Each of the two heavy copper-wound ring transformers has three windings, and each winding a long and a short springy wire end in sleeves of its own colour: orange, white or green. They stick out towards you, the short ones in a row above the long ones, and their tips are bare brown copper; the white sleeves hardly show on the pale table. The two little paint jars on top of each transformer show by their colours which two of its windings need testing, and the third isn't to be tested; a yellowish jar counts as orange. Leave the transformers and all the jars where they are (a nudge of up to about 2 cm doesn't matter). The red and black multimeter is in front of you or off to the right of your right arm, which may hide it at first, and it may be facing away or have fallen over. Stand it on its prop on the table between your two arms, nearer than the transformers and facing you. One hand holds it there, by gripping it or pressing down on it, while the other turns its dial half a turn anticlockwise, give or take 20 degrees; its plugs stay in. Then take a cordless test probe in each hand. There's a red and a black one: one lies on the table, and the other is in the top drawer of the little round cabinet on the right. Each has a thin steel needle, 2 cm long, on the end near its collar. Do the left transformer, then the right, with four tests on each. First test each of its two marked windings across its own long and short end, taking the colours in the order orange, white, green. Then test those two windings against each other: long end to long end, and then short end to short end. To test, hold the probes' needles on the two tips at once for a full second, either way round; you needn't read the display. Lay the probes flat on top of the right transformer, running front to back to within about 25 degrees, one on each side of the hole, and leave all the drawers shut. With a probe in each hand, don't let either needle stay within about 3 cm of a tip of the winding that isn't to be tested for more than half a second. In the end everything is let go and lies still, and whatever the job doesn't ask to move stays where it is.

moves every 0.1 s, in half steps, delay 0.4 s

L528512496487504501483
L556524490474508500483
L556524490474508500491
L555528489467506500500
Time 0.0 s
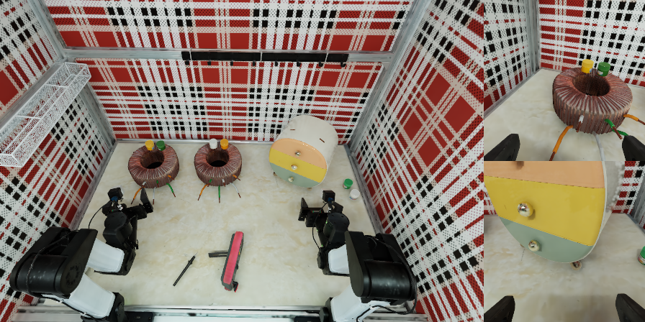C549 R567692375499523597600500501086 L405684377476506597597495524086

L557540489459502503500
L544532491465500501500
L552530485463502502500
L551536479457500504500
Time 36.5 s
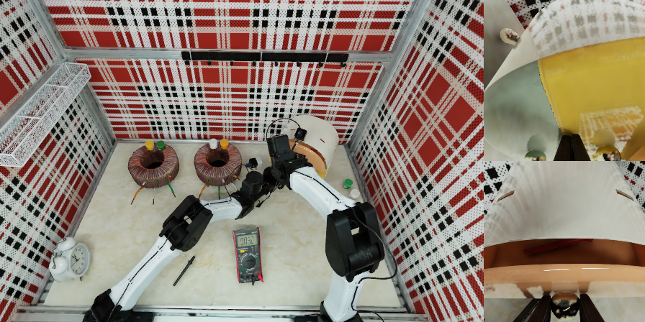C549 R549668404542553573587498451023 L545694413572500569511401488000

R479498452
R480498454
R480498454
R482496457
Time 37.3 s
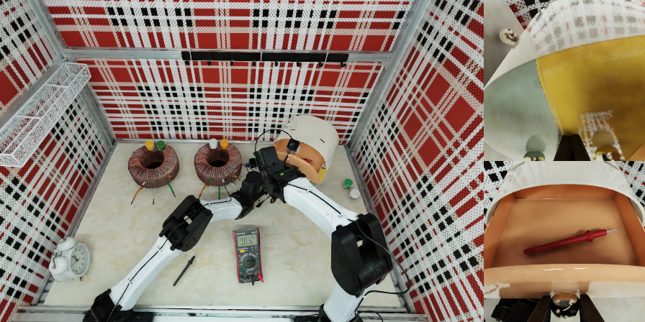C549 R542668392543553573587498450023 L545693413572499569511401488000

R487496465
R491498470
R493498474
R494498480
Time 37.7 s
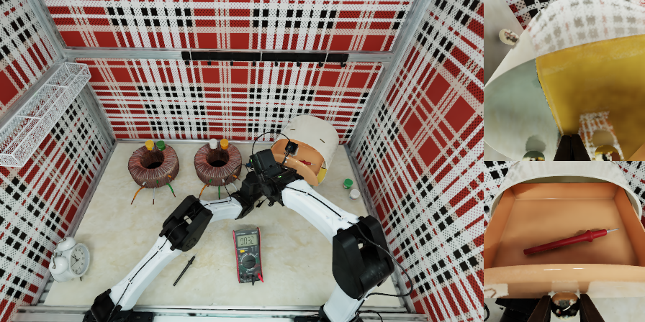C549 R540668389543554573587498450023 L545693413572499569511401488000

R494498480
R495498482
R497496481
R496498483
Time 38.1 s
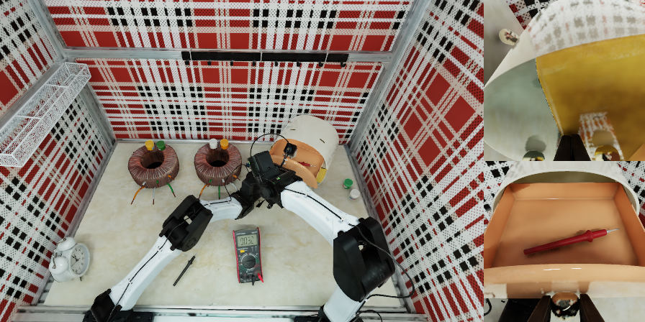C549 R539668387543554573587498450023 L545693413572499569511401488000

R500498488
R503498493
R503500498
R503500498
hold
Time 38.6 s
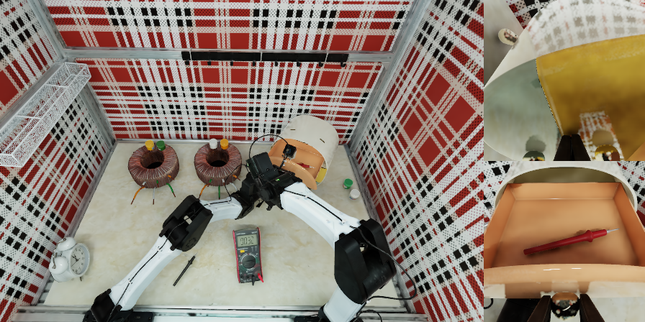C549 R538667385543554572587498450023 L545693413572499569511401488000

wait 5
R503500501501500497514
R503500501501500497512
R503500501502500499510
R497494507505500504500
R494492509507500507500
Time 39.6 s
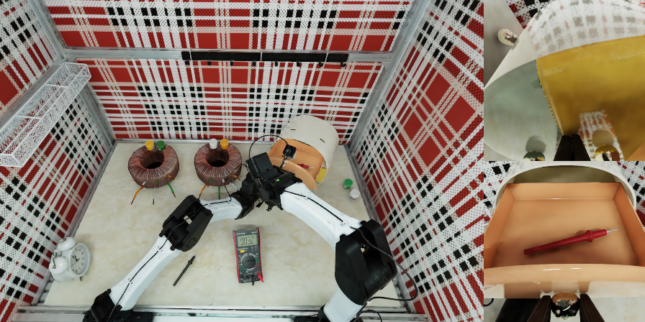C549 R538667385543554572587498450023 L545693413572499569511401488000

R494492509507502507500
R494492509506502506500
R495494508504500507500
R488474493503498505500
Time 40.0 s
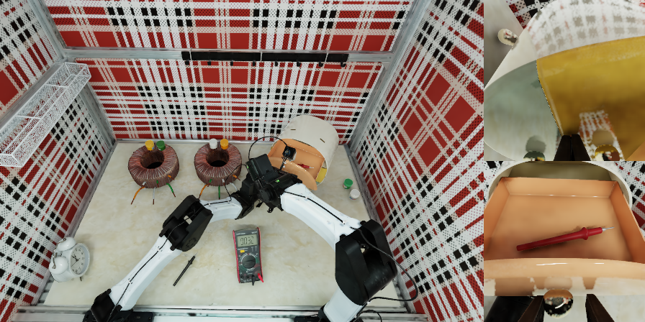C549 R539668384544555571587493451034 L545693413572499569511401488000

R482454479500494504500
R480438472498478504500
R482428469494462502500
R492436477488452500500
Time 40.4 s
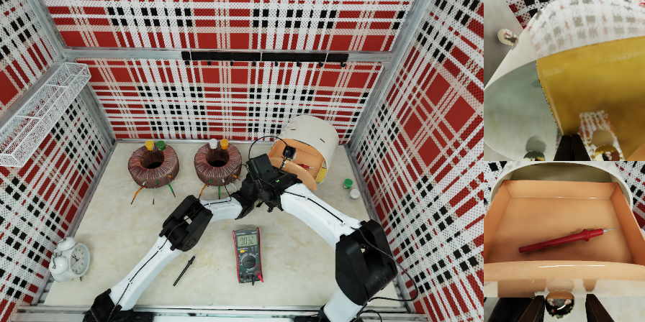C549 R539668384544554572587495451034 L545693413572499569511401488000

R496452486483444496500
R500474500478440492500
R500484507477436491500
R497484514478432492500
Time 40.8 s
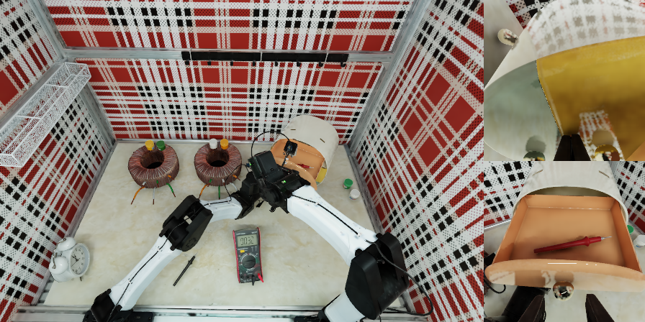C549 R537657381535553577591499459034 L545693413572499569511401488000

R495478518481430496500
R493474523484430498500
R495480525484428498500
R494492528484426498500
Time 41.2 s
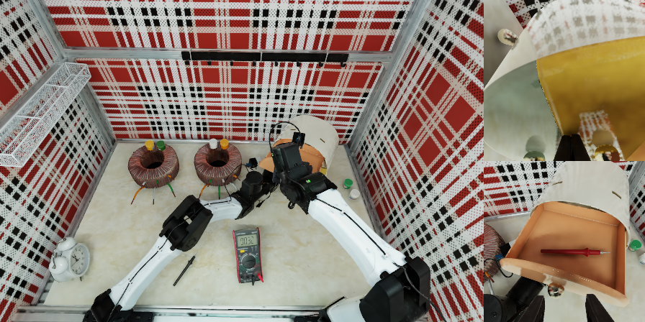C549 R541650380518558580598496481034 L545693413572499569511401488000

R494508532482426497500
R492522531480424499500
R491524530481424500500
R490528525482424502500
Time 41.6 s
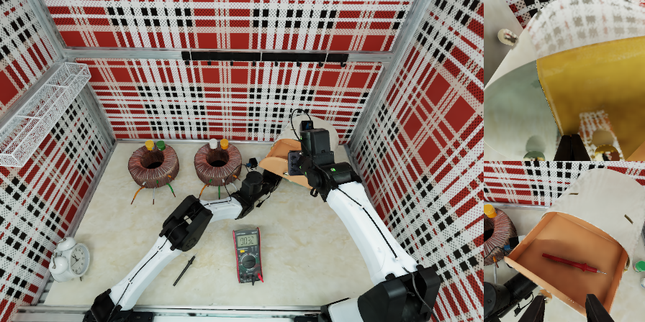C549 R546644385498562579600494507034 L545693413572499569511401488000

R490530521482426502500
R488536515483426504500
R488542510482426505500
R484550501483430506500
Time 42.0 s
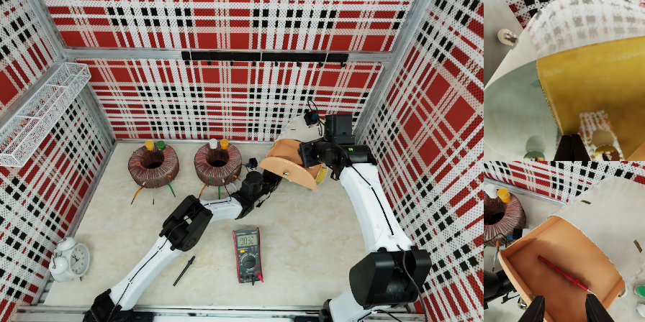C549 R551644392479567571594493535034 L545693413572499569511401488000

R481550493481436507500
R478546484482446509500
R477538479485454510500
R478534476488462510500
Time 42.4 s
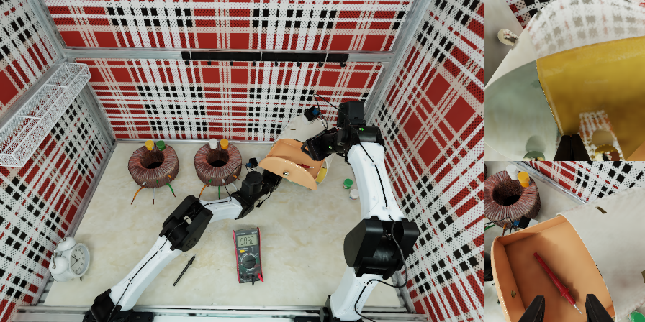C549 R554648399461572558579494561034 L545693413572499569511401488000

R480532480488468510500
R482530483488470510500
R484532486486472511500
R486532485486476511500
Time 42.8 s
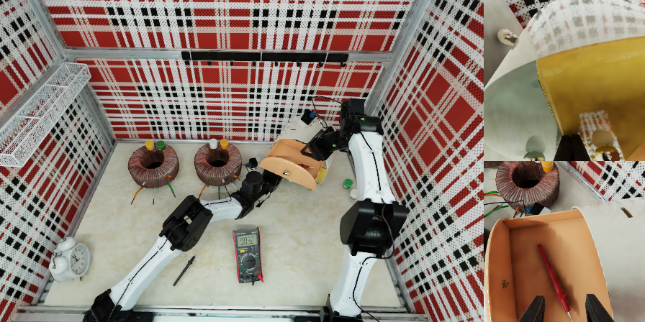C549 R554653400451575544564496577034 L545693413572499569511401488000

R486526485487482513500
R485520484488488515500
R487512487490490514500
R489510490491492513500
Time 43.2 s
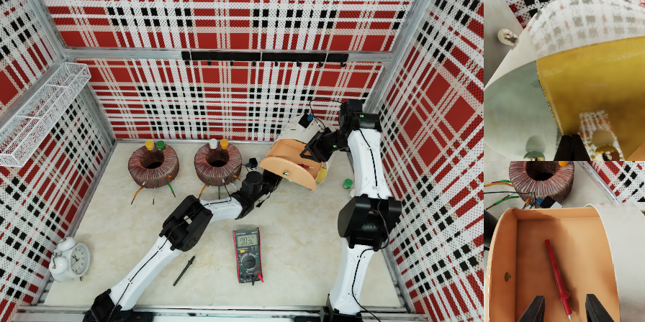C549 R553655399447577537554497584034 L545693413572499569511401488000

R488510493491494513500
R487514491490496514500
R488514493491496513500
R492508495494498509500
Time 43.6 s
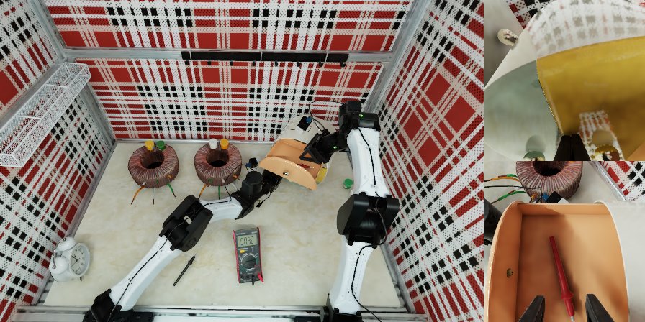C549 R553657398446577533550498587034 L545693413572499569511401488000

R495504496496498505500
hold
hold
R501496502
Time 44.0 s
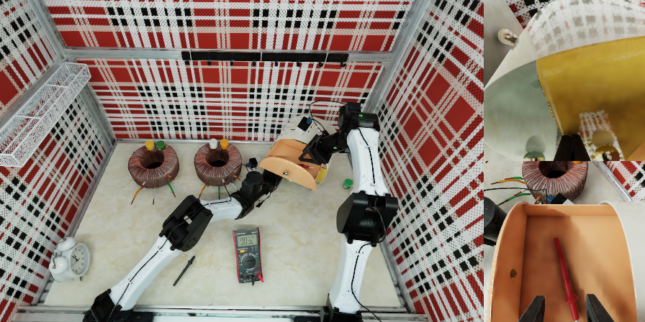C549 R552658398442576530548503587034 L545693413572499569511401488000

R501496502
R501496502
hold
hold
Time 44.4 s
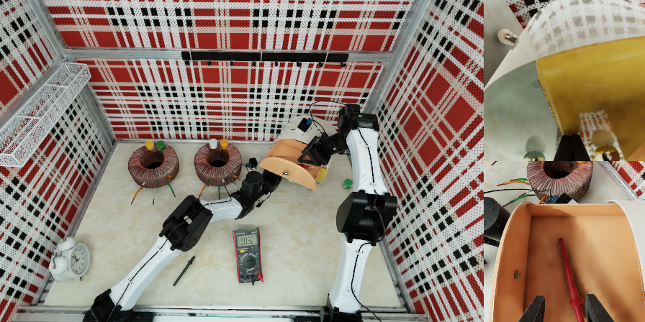C549 R551659397440575528548506588034 L545693413572499569511401488000

hold
hold
hold
R496522505501502494490
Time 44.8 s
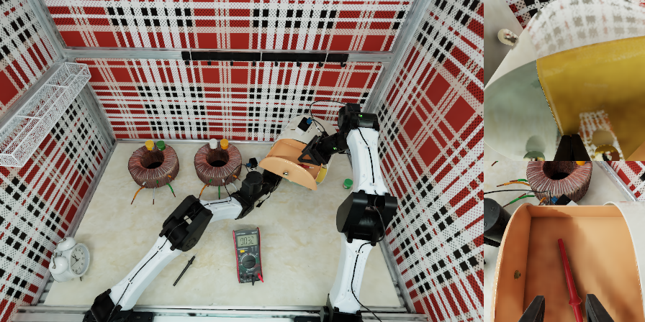C549 R551658397440575528548505588034 L545693413572499569511401488000

R491542508501506490490
R493538507501506490495
R491522513507506488500
R489504516514504489500
R489500509512504492500
R488502508510504494500
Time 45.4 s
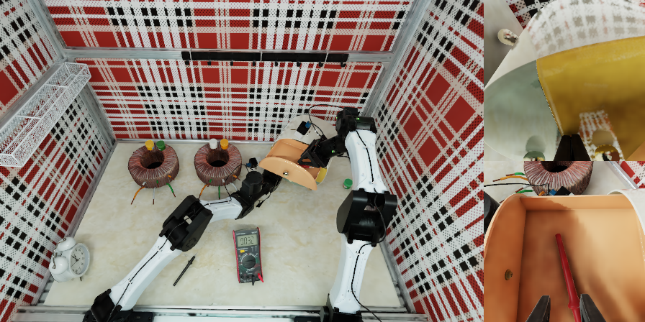C549 R551665397441577526548508587025 L545693413572499569511401488000

R489500509508504495500
R488500508507504496500
R491492504508504497500
R491494501506504498500
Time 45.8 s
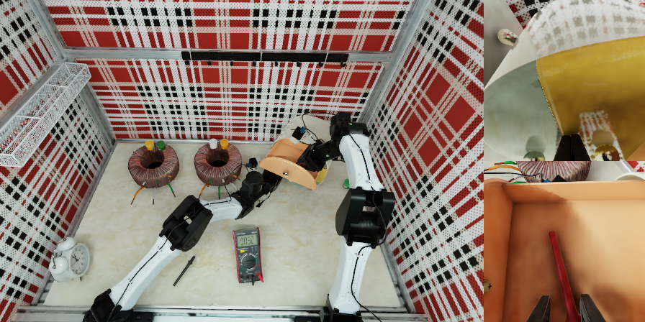C549 R550670399444578527549505587025 L545693413572499569511401488000

R491494501505502497500
R489498502505502497500
R488502503
R488504500
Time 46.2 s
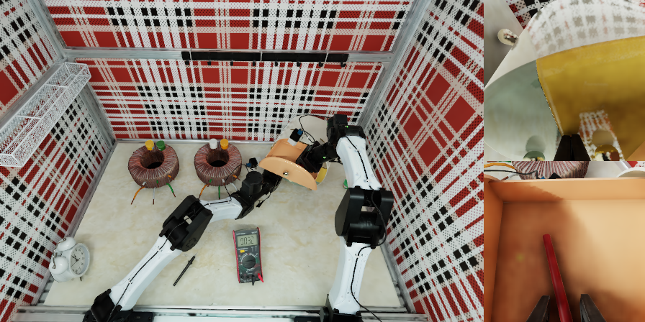C549 R549673400445578528550504587025 L545693413572499569511401488000

R492504498
R493504497
R495504496
R495504496
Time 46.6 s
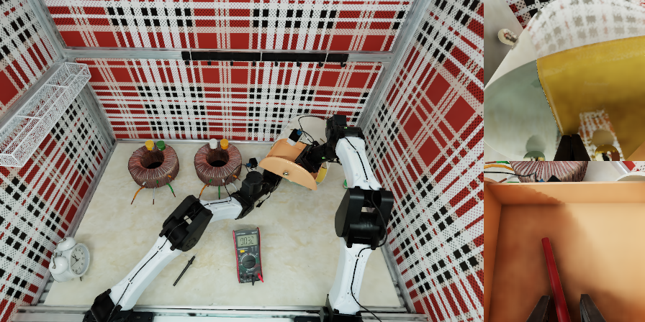C549 R548673401444578530550502587025 L545693413572499569511401488000

R495504496
R497504495
R498504494
R500504496
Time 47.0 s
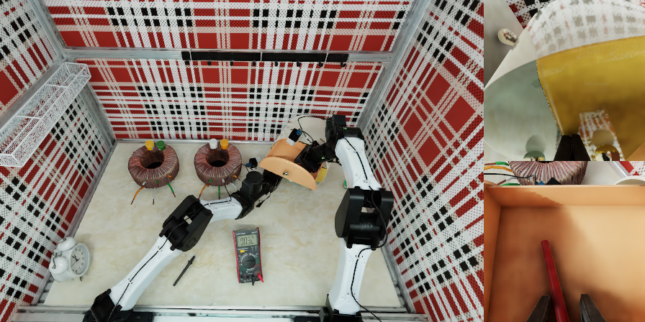C549 R548673401444577531550501587025 L545693413572499569511401488000

R500504496
R501504494
R501504494
R500504496
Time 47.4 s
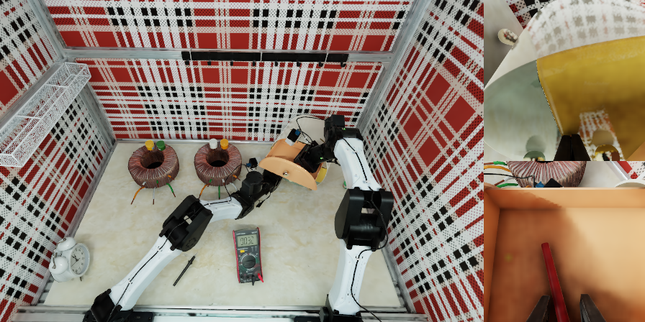C549 R547673401446578532550500586025 L545693413572499569511401488000

R500504496
R500504496
R501504497
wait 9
R501502497498500501476
R501502497498500501476
R501502502500500500491
R502502503500500500493
R502502503500500500493
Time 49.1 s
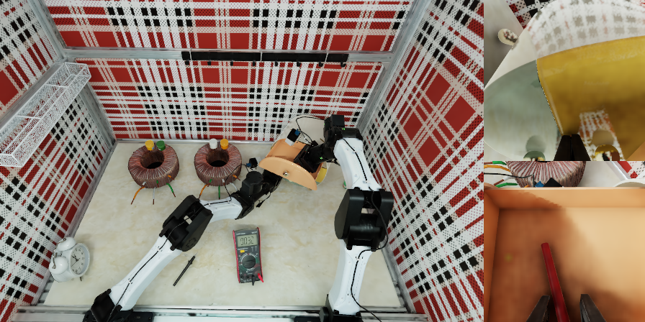C549 R547673401446578532551500586017 L545693413572499569511401488000

R502502503500502500493
hold
hold
hold
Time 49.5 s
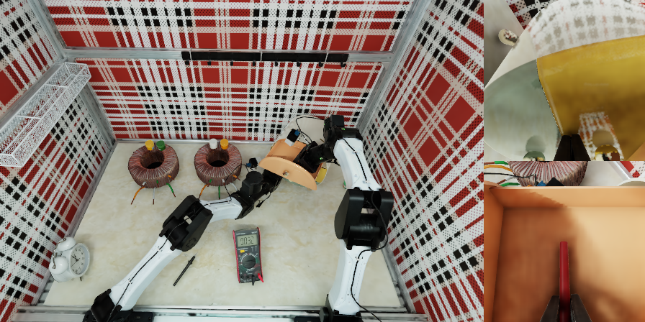C549 R547673401446578531551501586008 L545693413572499569511401488000

hold
R501492502
R500482500
R500464500
R500446500
R497426507
R493410507508498505493
R487392499511504510493
R482382487513510513493
R467386464514516517493
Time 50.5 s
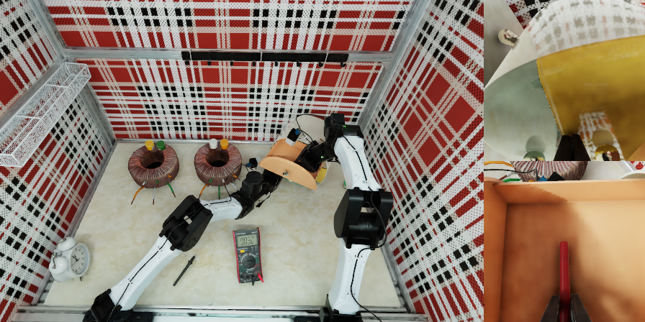C549 R548671400448580528552503586008 L545693413572499569511401488000

R452378448519520519493
R438386433527522520493
R432396439536522519493
R448418467535518518493
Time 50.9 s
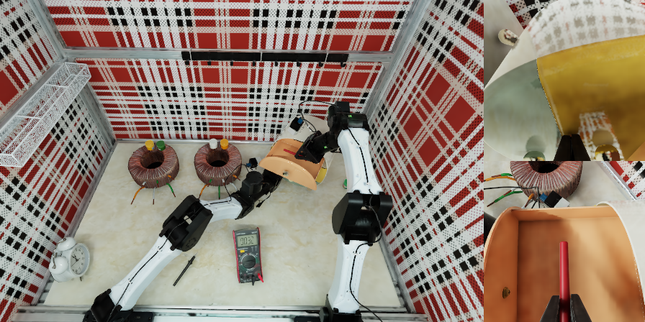C549 R548660400448580531555503584008 L545693413572499569511401488000

R452448481534518516493
R452470488535520518493
R458476487531518516493
R461472494537518517493
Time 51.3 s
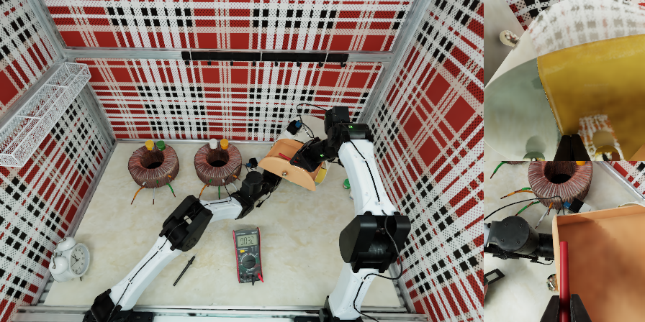C549 R540653385448577537563505578008 L545693413572499569511401488000

R467468512542518518493
R470480509540518517493
R475462521537512514493
R484452534539510516493
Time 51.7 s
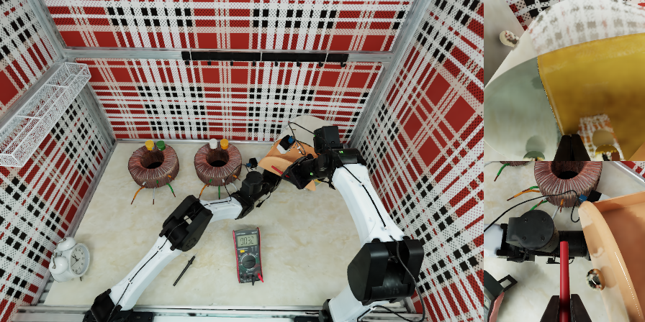C549 R534659376450575542569506572008 L545693413572499569511401488000

R487450539539508516493
R489460531535506513493
R487458528532504513493
R485448529534502512493
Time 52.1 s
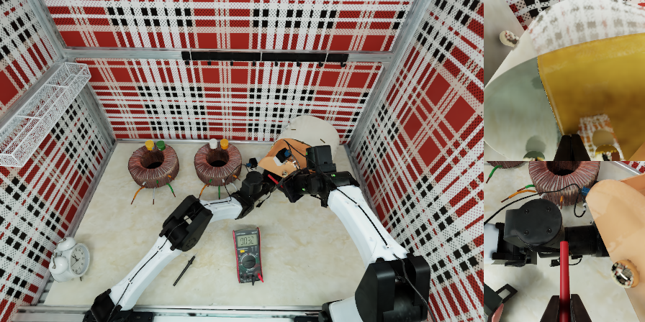C549 R531666373452572549575505566008 L545693413572499569511401488000

R484444527534500512493
R486444526532500513493
R485446524531500511493
R486446523531500511493
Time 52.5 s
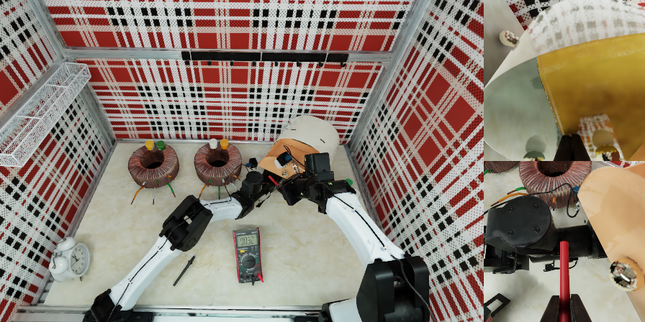C549 R532671374453570554578504562008 L545693413572499569511401488000

R485442521528498510493
R485436521528498510493
R484432522528496510493
R485432521527496509493
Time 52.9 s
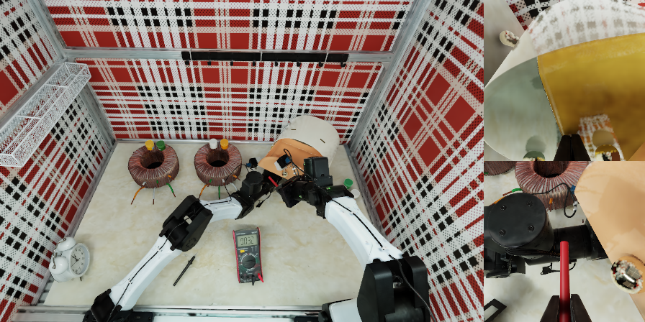C549 R532674374454568556579504561008 L545693413572499569511401488000

R486434519527496509493
R486436519527496509493
R486440516524496508493
R488456515517496508493
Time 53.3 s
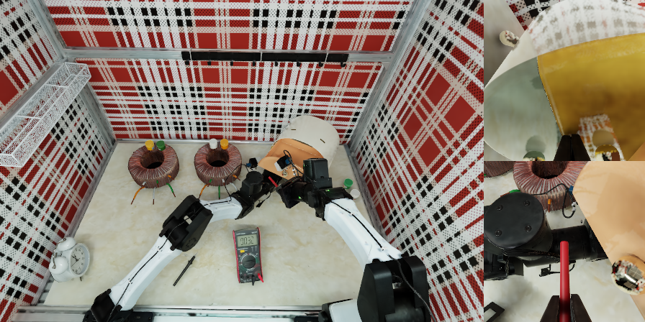C549 R532674375454567558580503560008 L545693413572499569511401488000

R492476510510496505493
R494488506
R498492504
R499496503
